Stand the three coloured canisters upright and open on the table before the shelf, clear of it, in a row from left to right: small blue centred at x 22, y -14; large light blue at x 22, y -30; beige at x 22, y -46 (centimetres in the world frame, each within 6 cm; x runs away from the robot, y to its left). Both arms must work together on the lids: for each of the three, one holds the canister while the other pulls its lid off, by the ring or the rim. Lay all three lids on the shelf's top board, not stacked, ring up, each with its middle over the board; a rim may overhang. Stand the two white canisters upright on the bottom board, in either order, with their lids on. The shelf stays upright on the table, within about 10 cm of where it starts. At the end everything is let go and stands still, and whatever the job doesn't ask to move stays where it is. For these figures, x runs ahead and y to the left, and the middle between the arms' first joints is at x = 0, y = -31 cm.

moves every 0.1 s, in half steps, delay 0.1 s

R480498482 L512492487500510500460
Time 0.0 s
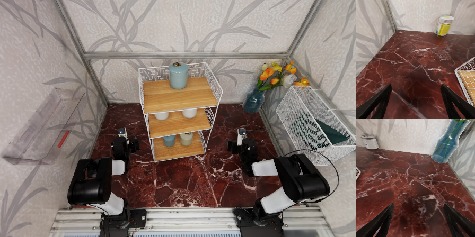C550 R588699378511544589599487495095 L428700378483549586598502519096

R460496463501500502500 L524484473500518500460
R444494444 L533474461500526500472
R446488438503506505500 L538468458500532500492
R454486440503512505500 L541474455498536501495
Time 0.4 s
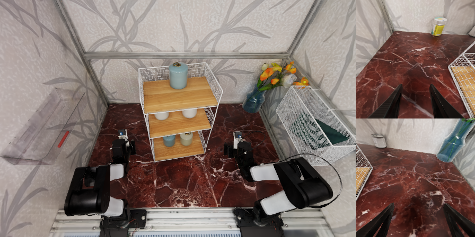C550 R578699371505544590599488501095 L431695374490546588599501510049

R458490439503516505500 L546484452496538501500
R460496438501516502500 L549490449494540500500
R463500437501518502500 L551492447492540500500
R489500456500518500500 L539500461492530500500
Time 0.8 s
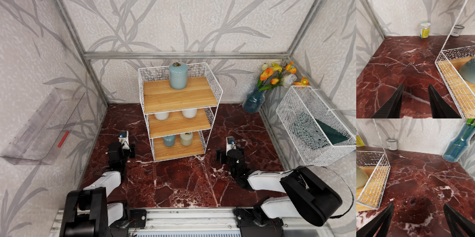C550 R565697362502543590600490502095 L437690367505545589600501494048

R488498460502520501500 L540500459492530500500
R478494459504518501500 L541502455491532502500
R452490452506514502500 L545492448492536500500
R470486472508514502500 L535494460494530500500
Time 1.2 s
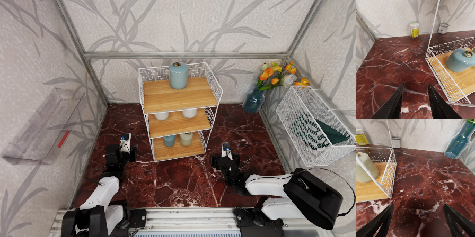C550 R557698354502544590600491502095 L442687362517545588598502481048

R472486480508516502500 L538496458492530500500
R466490479508516500500 L543494455492532500500
R441488472510512501500 L548478452496536499500
R459486481510512503500 L536478466498530499500
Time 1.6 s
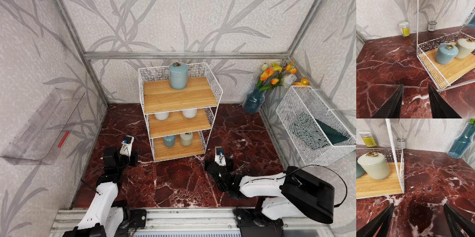C550 R547697349502542591600492502095 L447686356528547584595501468048

R466486487510514503500 L538476466498530499500
R461486490512512501500 L543470464501532498500
R439486488513508499500 L549460455502536499500
R455488490511506499500 L540462467504530499500
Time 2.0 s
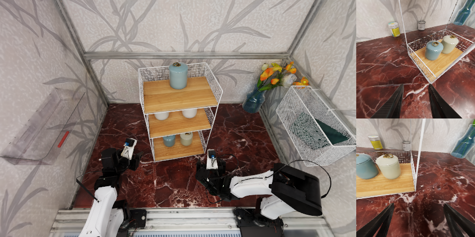C550 R537697347501539592600494501095 L452683350539548579590500456048

R458486495512508501500 L542462466502532499500
R453486498515508500500 L547464463501534496500
R430488498516504500500 L555460455501538496500
R449486499513504499500 L545466464503530497500
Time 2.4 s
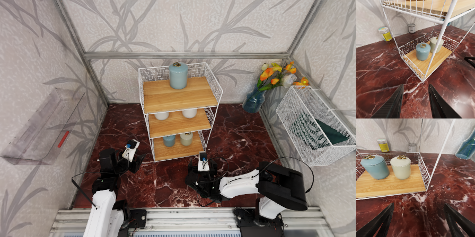C550 R527697345499536593600496502095 L457679346549547574583500445048

R452484502515504500500 L549462463505532497500
R445482506516504502500 L552458460505532495500
R424486505518502503500 L559450456505536495500
R446486502515502500500 L544456466505528495500
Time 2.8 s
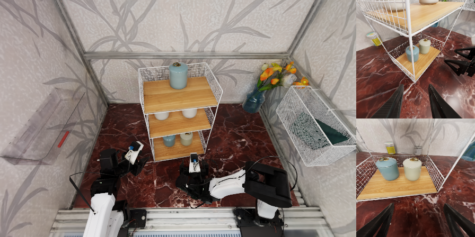C550 R516697346497533594600497504095 L464675341559544567575501434048

R445484504515502500500 L546456467503530495500
R438482507516500500500 L549456463503532495500
R419486510518500501500 L561446456506536493500
R443488506515500500500 L546456467506528493500
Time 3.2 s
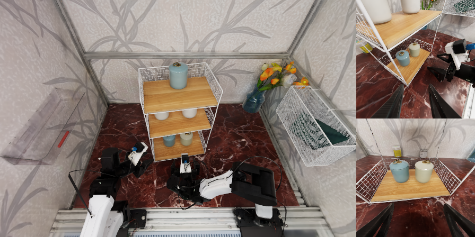C550 R505697346494528596600499507095 L471669336569542559565500424048

R447488519515500500500 L546454465504528493500
R453488531513502499500 L546452465504528491500
R445492537513502499500 L551446464504528491500
R454494533511502499500 L545452468504524491500
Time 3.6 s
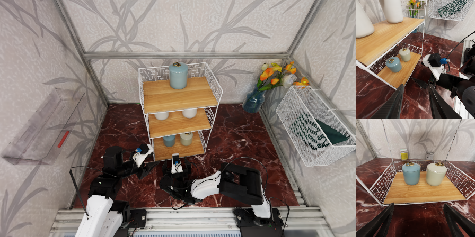C550 R495697349491524597600500510095 L478665332577539550554501416048

R476496537508502500500 L536460474502520492500
R490498539506502500500 L528464480502516492500
R494500538 L525464484502514492500
R493500533 L522466485502512494500
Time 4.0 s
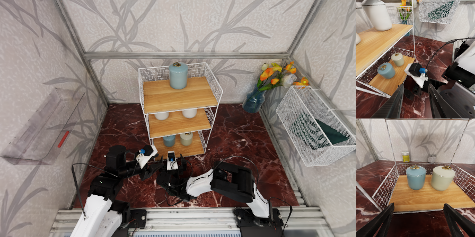C550 R492697354491521597600500509095 L482662329581538544547501412048

R491500527 L520466487502512494500
R491502525 L518466488503510495500
R492504523 L517468490502510494500
R493504525 L518470488502510494500
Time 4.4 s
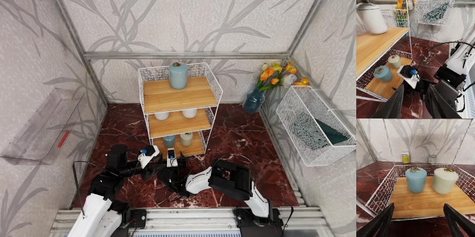C550 R492698357491520597600500509095 L484660327584537540543500410048

R494504521 L515472491502510494500
R496502515 L510474492503508495500
R496502509 L508474494503506495500
R496502507 L508474494503506495500
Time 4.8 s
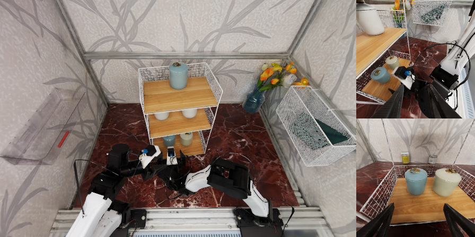C550 R491698359491520597600500509095 L485660327584537539542499409048

R496502507 L508474494503506495500
R496502507 L508474494503506495500
R498500506 L505480495503504495500
R501500504 L503490497
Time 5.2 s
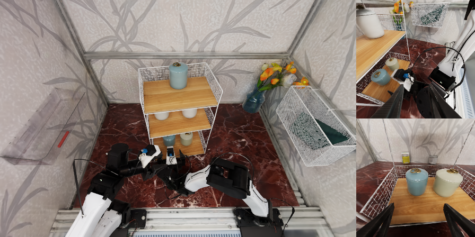C550 R491698359491520598600500509095 L486657326586535538540500408048

L502496499
hold
hold
hold
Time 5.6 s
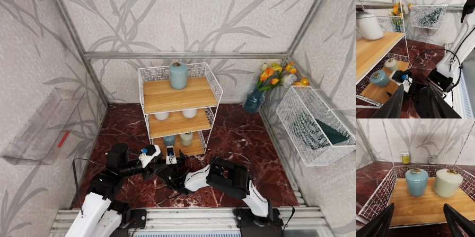C550 R491698360491520598600499509095 L486657326586535537540499408048

hold
hold
hold
R497502526
R492504554
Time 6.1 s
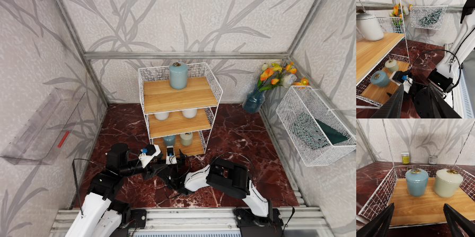C550 R491698360491520598600499509095 L486656326586534537540500408048

R490508578
R489510580
R487510565
R483508547499494498500
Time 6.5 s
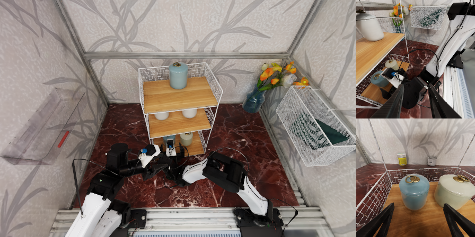C550 R491700374495520598600500505095 L486656326586534537540500408048

R483506526499492498500
R484504523498492499500
R488504522498494499500
R490504524
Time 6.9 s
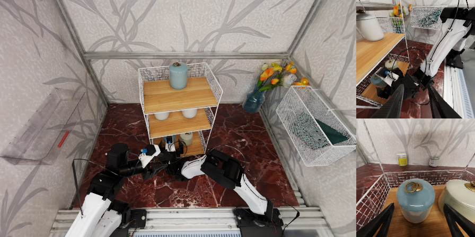C550 R489700379493520598600499507095 L486656326586534537540500408048

R493504521
R492506516
R492508514
R492508514
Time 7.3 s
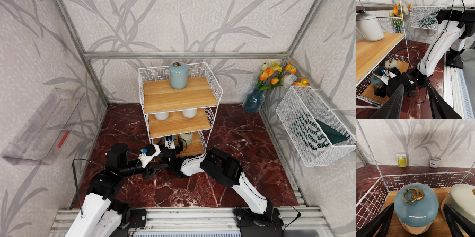C550 R489700382493519598600500507095 L486656326586534537540500408048

R494508515
R496506509
R495504505
R494504498
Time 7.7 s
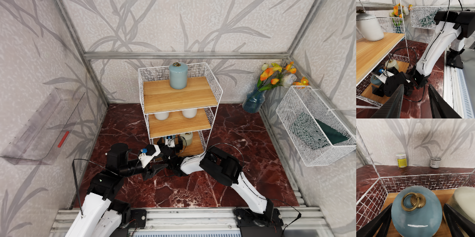C550 R489701384493520598600500507095 L486656326586534537540500408048

R492504498
R494506498
R494506498
R497506497
R497506497
R499504498
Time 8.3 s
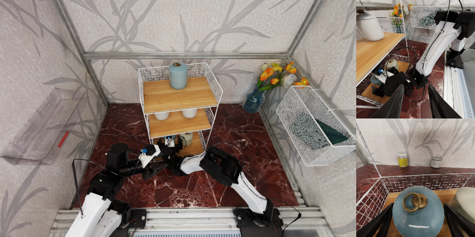C550 R488701384492520598600500508095 L486656326586534538540500408048

hold
hold
hold
hold
R500500500500500500467
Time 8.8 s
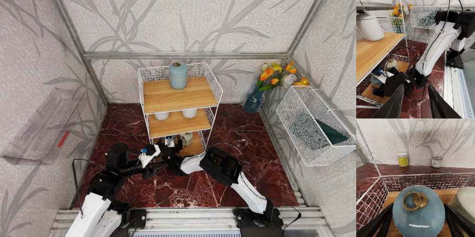C550 R488701384492521598600499508095 L486656326586534538540500408048

R500500500500500500467
R500500500500500500483
R501500498500500500487
R500500500500500500487
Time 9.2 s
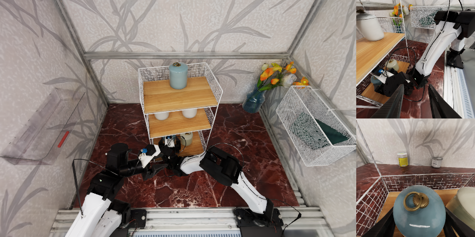C550 R488701384492521598600499509075 L486656326586534537540500408048

R500500500500500500487
L504480499500508500500
L506460500499518502500
R502476486 L513424497499532502500
R504452470 L519394492502542501500
R508452444 L518394480502542501500
R511452418 L517406467499540502500
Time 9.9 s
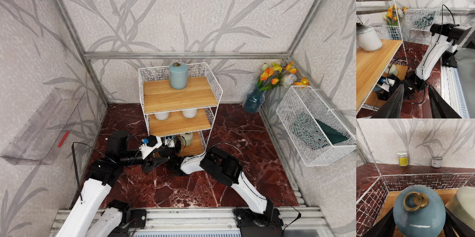C550 R489701382492522597600497509076 L489642329590536525526502404048

R508450405505504505490 L513420460495536503500
R508450430506506510490 L508444461494528500500
R513450435508508510490 L505464458493512502500
R520446433507508512490 L502480451491498504500
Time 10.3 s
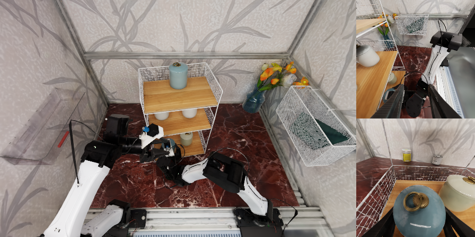C550 R487701368489524596599494513076 L491633327591538515515502401048

R525446422507508512490 L502474453492488506500
R521444437507508514490 L496474468495484505500
R521440435509500515490 L492488483493474504500
R527434435508494517490 L490504491492468506500
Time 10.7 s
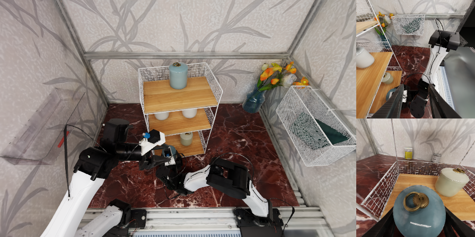C550 R489700356487525596598492516076 L491629319590540518519502402048

R533430428508490517490 L492512492492464506500
R529422444507478520490 L494532500492456506500
R523416459508468525490 L494542507495448505500
R522412479507458527490 L498550524496454501500
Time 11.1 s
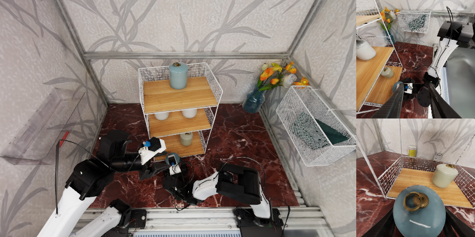C550 R496699345476527593595489528076 L491634313586543528530501405048

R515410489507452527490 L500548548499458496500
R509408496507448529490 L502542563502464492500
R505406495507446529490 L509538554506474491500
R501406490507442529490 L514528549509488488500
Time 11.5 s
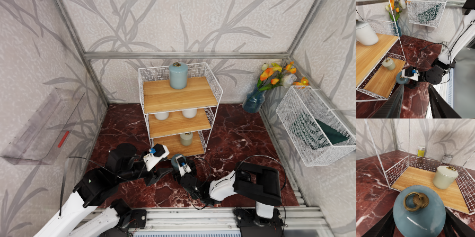C550 R503696343455530584587492549076 L492646318580546539545499411048

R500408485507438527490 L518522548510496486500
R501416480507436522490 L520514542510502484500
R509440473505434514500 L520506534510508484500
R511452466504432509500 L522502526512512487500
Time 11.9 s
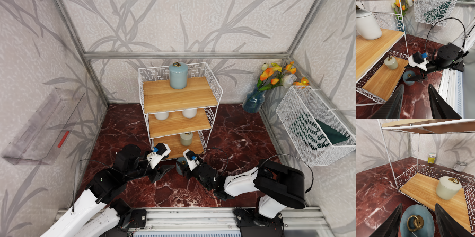C550 R506685344433524571573499569062 L493653324580543542548498412048

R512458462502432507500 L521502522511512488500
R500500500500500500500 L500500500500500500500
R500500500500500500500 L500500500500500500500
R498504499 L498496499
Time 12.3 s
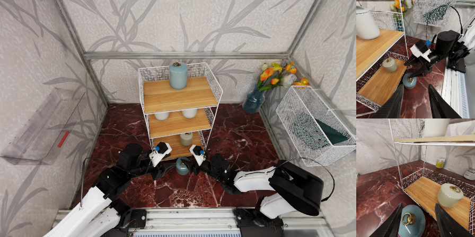C550 R507685343424525560561500579062 L494656326581542541546497411048

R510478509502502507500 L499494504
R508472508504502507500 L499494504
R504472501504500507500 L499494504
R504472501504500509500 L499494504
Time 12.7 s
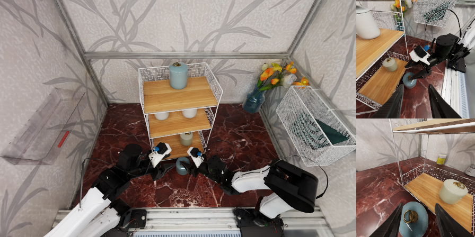C550 R508685344425526561563500578062 L494656326581541541546498411048

R500470500506492510533 L499494502
R497474495506484510532 L499494502
R492482490508472510517 L502494501
R488488482508460510500 L502494501
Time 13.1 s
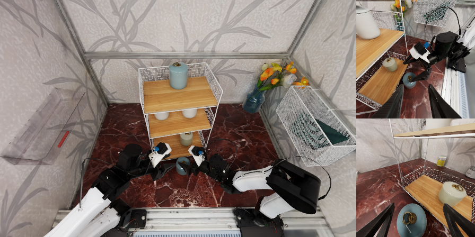C550 R508682345422523558559501580094 L494656326581541541546498411048

R487502480508456510500 L501494502
R487516478505454505500 L499494502
R486520474505458505500 L499494502
R488512474505462505500 L500492500
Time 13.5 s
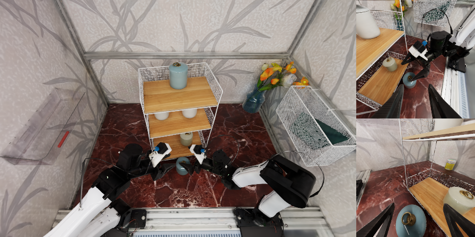C550 R508685345412520543545502589094 L494656326581542541546497411048

R489506479507466506500 L500494500
R492506483507470504500
R493504488507476504500
R490498489505482503500
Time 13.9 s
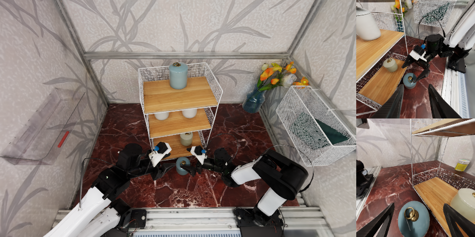C550 R508687344407519532533502594094 L494655326581541541546498411048

R492494492505488503500
R493492494505492503500
R494494498503494503500
R496496501
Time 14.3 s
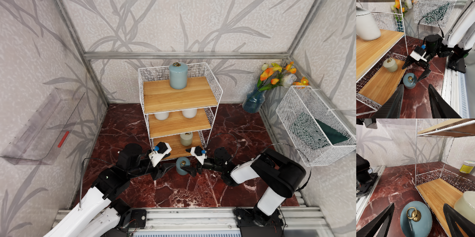C550 R507687342406518528529502596094 L494655326581541541546498411048

R496496501
hold
hold
hold
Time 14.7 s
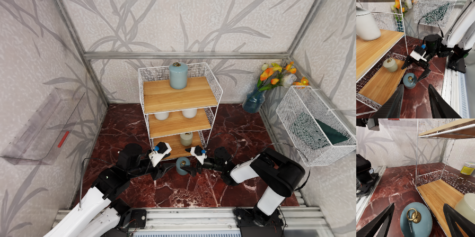C550 R507686342405517527527501596094 L494655326581541541546498411048

hold
R500522500
R498544499499500498500
R499560498
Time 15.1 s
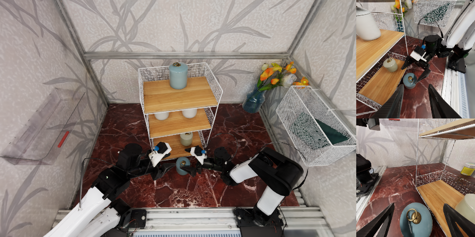C550 R506689343405517526527501596094 L494655326581541541546498411048

R497554495
R498536493504500501500
R499516496
R501510496
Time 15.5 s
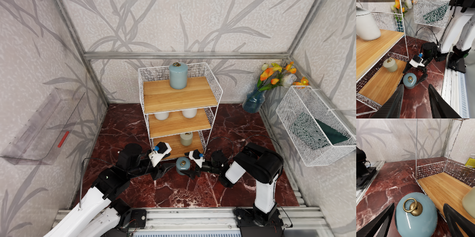C550 R506699343405520526527502596094 L494655326581541541546498411048

R501512496504500501500
R501520496
R501522496
R500520494
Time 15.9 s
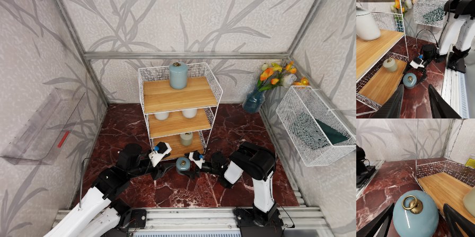C550 R506701343405519526527501596094 L494655326581541541546498411048

R499518496
R499516496501500498500
R497508497
R497504495
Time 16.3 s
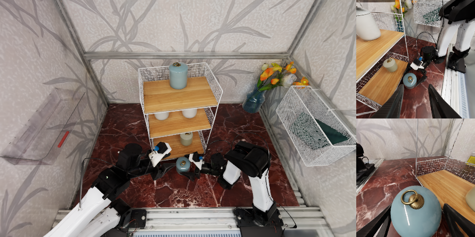C550 R506703343405519526527501596094 L494655326581541541546498411048

R499504496
R500506494
R500506494
R500506494
R500506494
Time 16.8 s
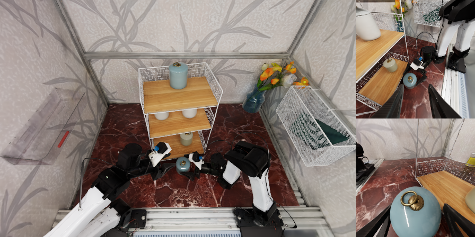C550 R506703343405519526526500596094 L494655326581541541546498411048

R501506496
R502506499
R502506499
R502506499
R502504499
R502504499
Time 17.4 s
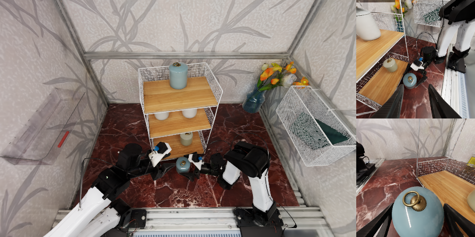C550 R506704342405519526526501597094 L494655326581541541546498411048

hold
hold
hold
R500500500498500499468
R500502500498500499468
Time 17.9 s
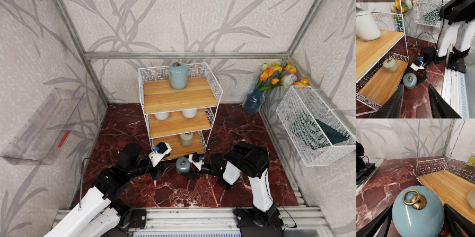C550 R506704342405520526526501596079 L494655326581541541546498411048

R500502500498500499483
R500500500500500500487
R500500500500500500487
R500500500500500500487
R504482499 L503504505502502499500
R509462498 L506506510503504497500
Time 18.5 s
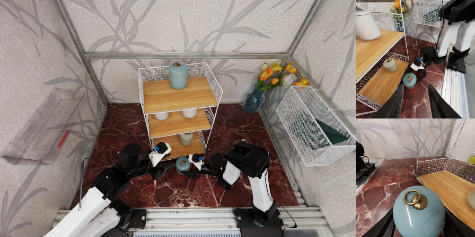C550 R506704342405520526526501596075 L494655326581541541546498411048

R512434495 L509510513503506497500
R509406496501500502490 L513512514505508495500
R502404501506500508490 L513508512507508496500
R504406499508500508490 L513504512509508496500
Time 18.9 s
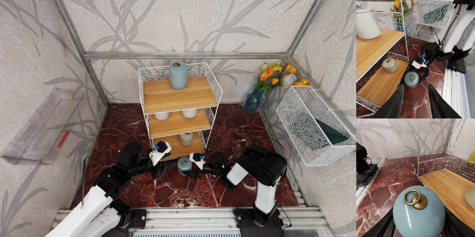C550 R508695340406523525527503596075 L495657328583540540545496411048

R511426497505500505490 L513500512510506494500
R514432493 L513504512509506496500
R513428497506500508490 L512506511507506496500
R508442502508500508490 L508502510507504498500
